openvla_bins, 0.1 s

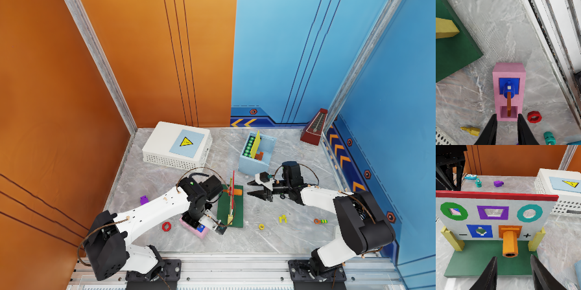R 138 186 854, -94 12 32, 9 -81 57, 40. L -72 290 776, 1 63 77, -55 65 -53, 25. Camera 900, 0 -64 -77

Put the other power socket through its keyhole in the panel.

133 124 119 137 126 128 125 129 129 130 128 128 129 69
